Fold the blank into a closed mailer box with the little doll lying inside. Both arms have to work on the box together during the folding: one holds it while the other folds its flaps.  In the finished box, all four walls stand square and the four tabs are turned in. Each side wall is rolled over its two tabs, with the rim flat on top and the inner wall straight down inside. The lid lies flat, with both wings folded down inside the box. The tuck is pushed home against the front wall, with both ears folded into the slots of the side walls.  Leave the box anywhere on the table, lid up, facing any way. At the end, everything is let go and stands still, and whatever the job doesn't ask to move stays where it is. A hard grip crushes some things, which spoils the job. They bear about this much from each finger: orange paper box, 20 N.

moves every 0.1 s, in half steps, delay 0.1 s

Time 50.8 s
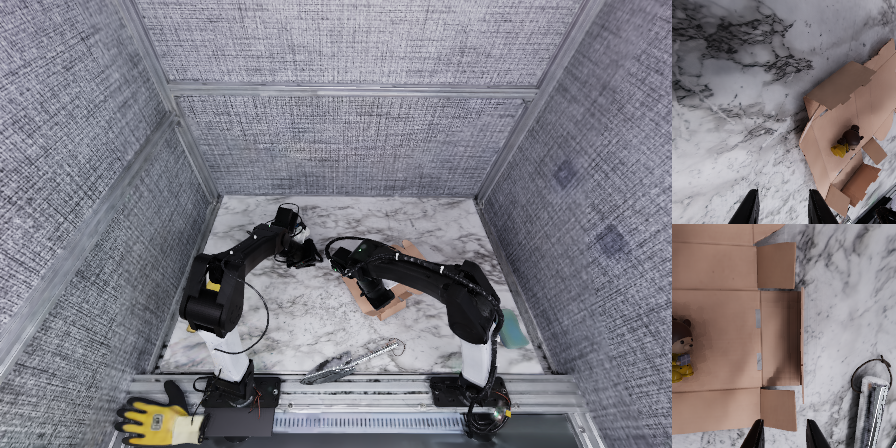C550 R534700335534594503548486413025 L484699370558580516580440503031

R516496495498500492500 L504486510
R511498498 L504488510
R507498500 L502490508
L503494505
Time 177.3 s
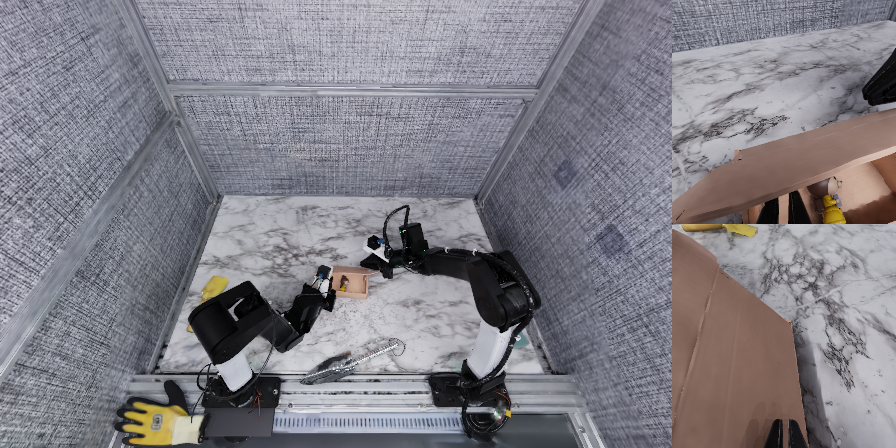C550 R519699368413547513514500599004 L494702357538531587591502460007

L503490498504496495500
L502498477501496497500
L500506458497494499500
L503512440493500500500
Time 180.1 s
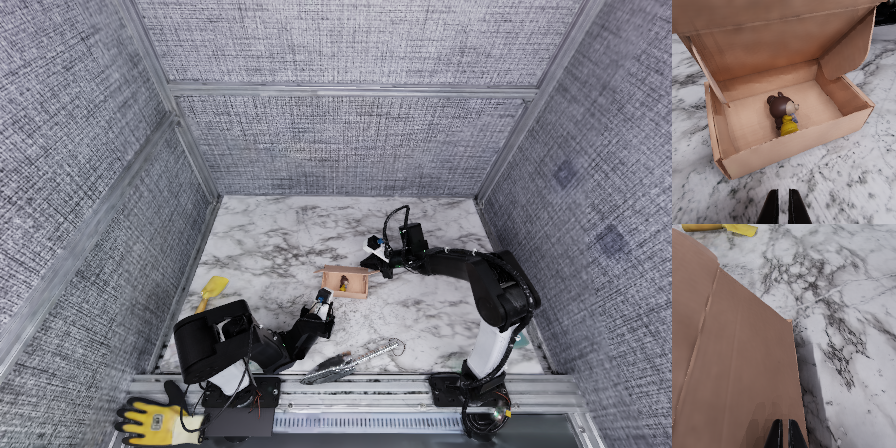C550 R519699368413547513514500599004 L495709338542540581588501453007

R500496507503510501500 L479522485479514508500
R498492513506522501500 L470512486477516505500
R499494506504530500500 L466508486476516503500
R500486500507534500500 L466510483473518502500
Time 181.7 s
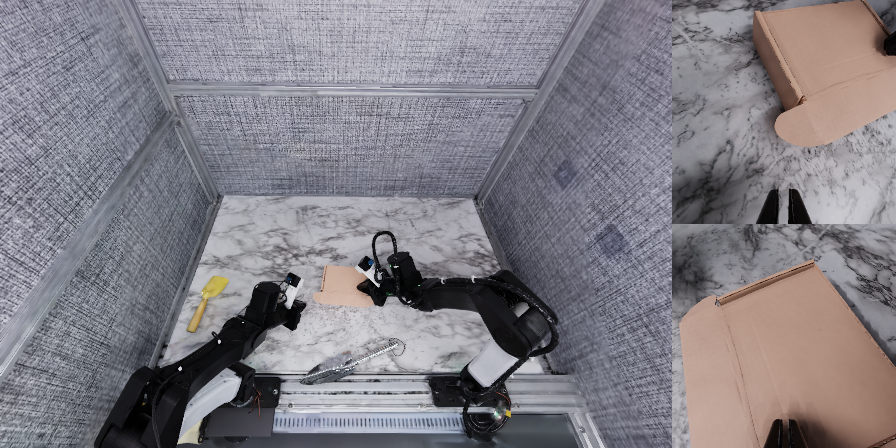C550 R517709352427561530546513588004 L474708337552566554582477448007

R508500502497510495500 L517480520472480473500
R510502501499508494500 L521480522471476471500
R510500501500508496500 L522478524471476471500
R510500501500508496500 L524478523471474471500
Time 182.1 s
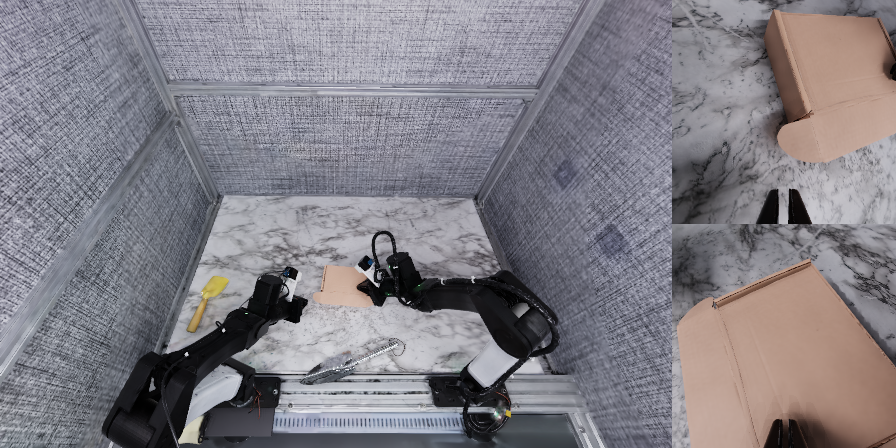C550 R516709352428562531548514587004 L475708340552569550585463463007

R510500501500508496500 L525478522471476471500
R510500501500506496500 L524480520473476472500
R510502501 L521482515479484478500
R507500503 L522482512482484478500
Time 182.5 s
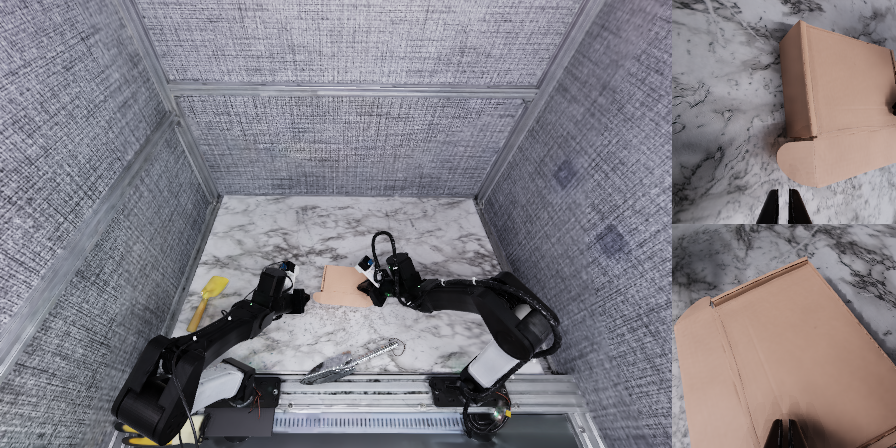C550 R517709352429563532550513585004 L477708343552571548585450482007

R504500502 L524480516481486477500
L524478516482486478500
L522478517488492484500
L518478515494498487500
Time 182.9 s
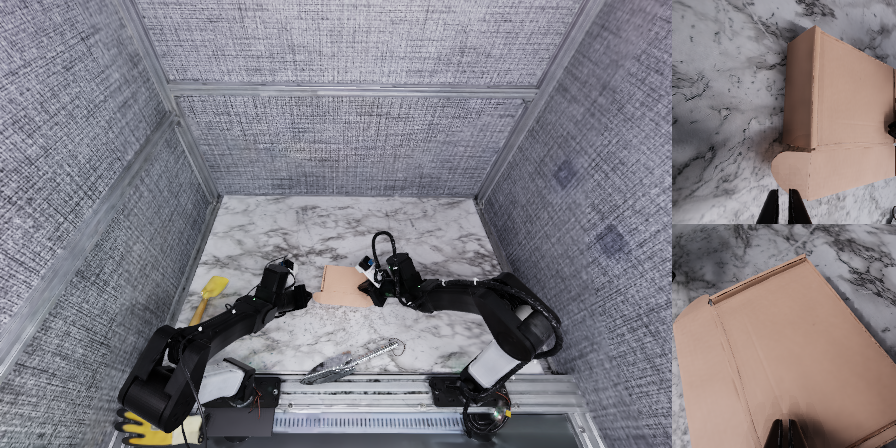C550 R517709352429563532551513585004 L478708344552572546582443495007

L517480508498502492500
L515482505500504493500
L513480506501504494500
L513482506501504494500
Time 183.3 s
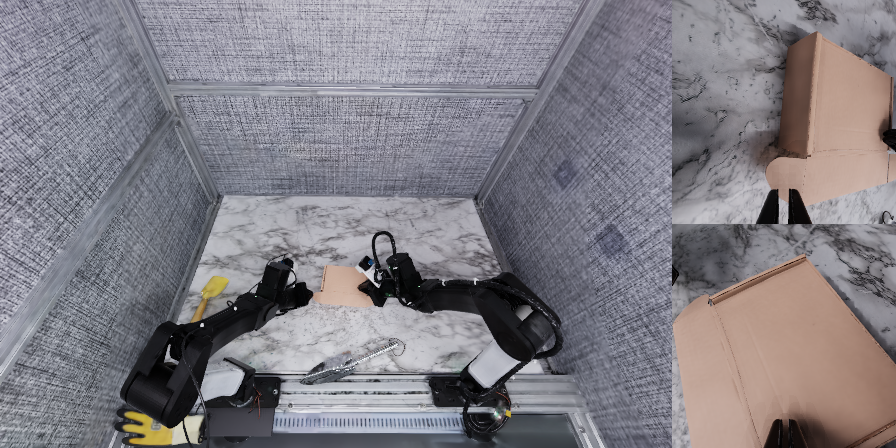C550 R517709352430563532551513585004 L479708345553572545581441499007

L513480506503504493500
L510484505501504494500
L507492500
L506494501
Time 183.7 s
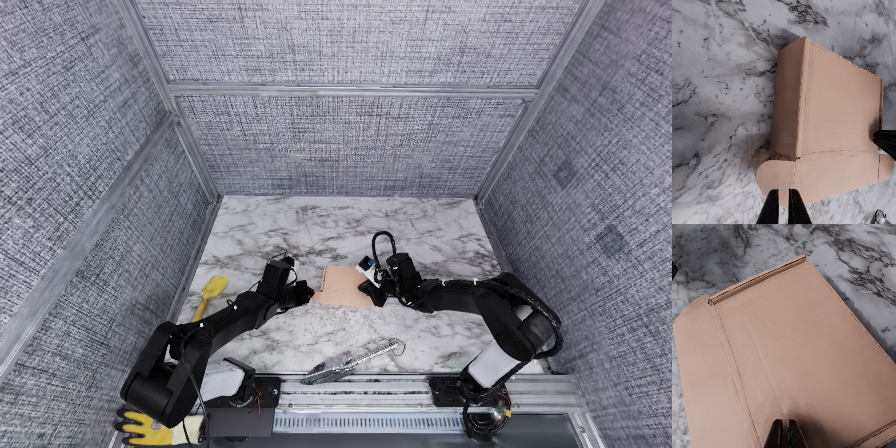C550 R517709352430563532551513585004 L480706346555571545580440497007

hold
hold
hold
hold
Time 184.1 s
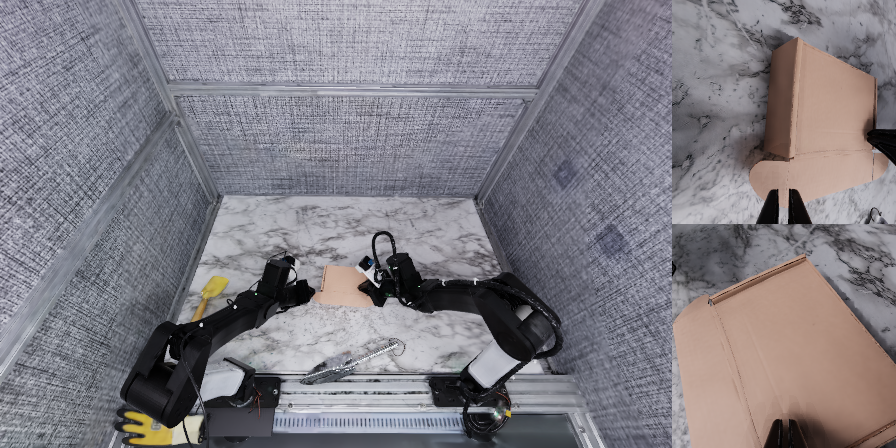C550 R517709352430563532551513585004 L481706346556570544579439497007

R498500501
R499502503
R499504503
R500508500
R505504497492510502500
R510500494485520502500
R516488488480528505500
R518478484478532506500
R515472482476534510500
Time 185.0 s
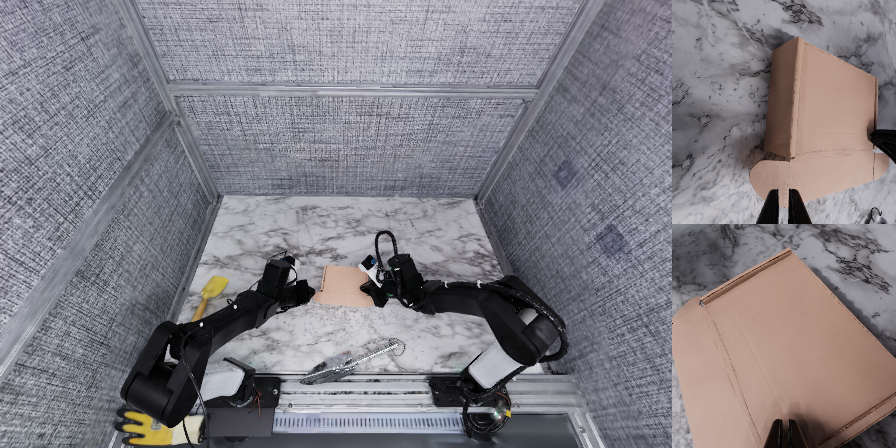C550 R520709351433565535558519579004 L481706346556570544579439497007

R509464485477536516500
R512470485475538517500
R518480484473540517500
R522484482471542518500
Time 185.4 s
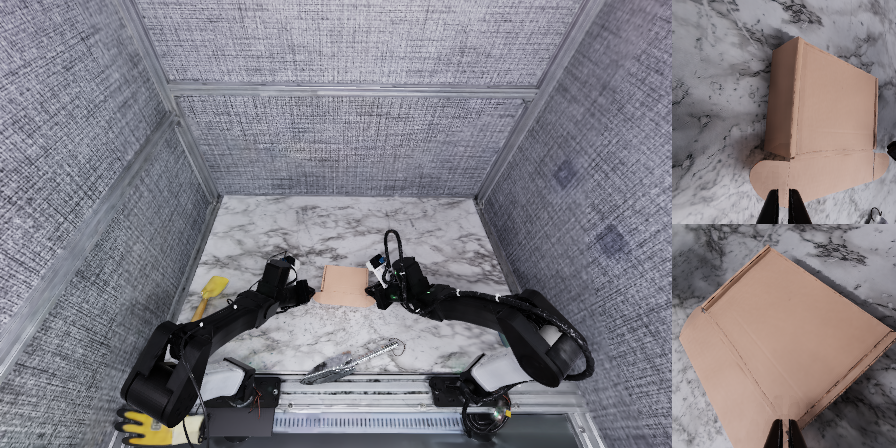C550 R523706347436567538570531564004 L481706346556570544579439497007

R522484482471542518500
R513486490481530514500
R506482499486532516500
R504482502489534516500
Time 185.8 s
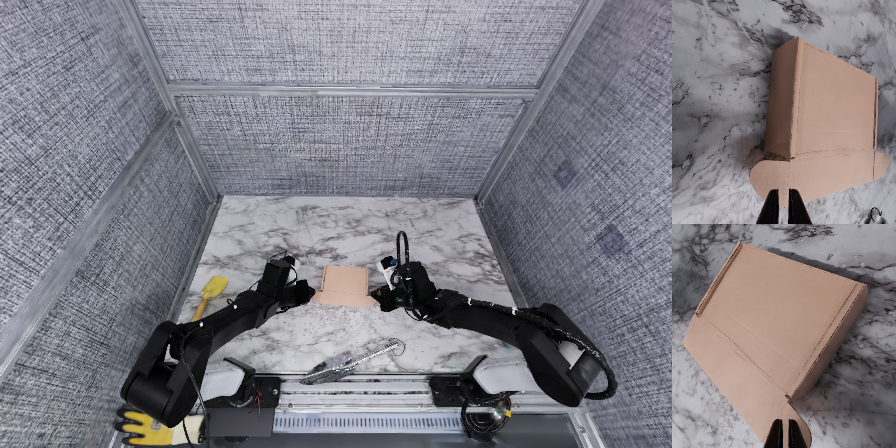C550 R527705344439568541578543546004 L481706346556570544579439497007

R504482502487540517500
R500480504488542519500
R499484506488544519500
R499490506487544517500
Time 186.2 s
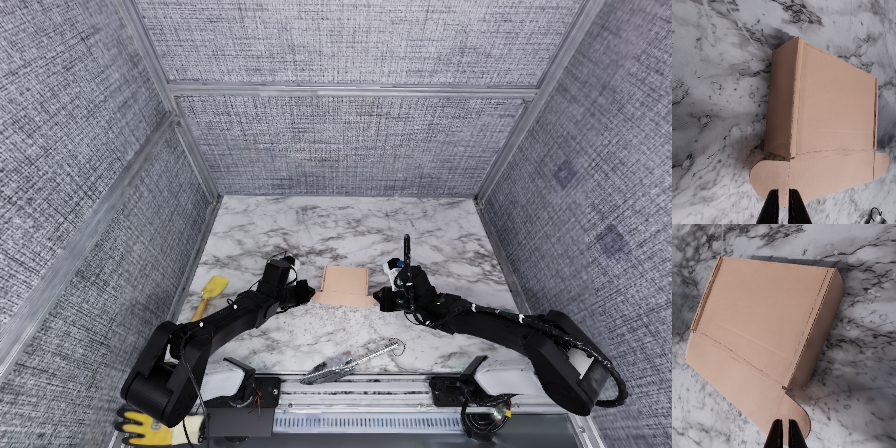C550 R529704343443569545582550527004 L481706346556570544579439497007

R500490507487544517500
R500488507490546518500
R501486506490546518500
R500486504490546518500
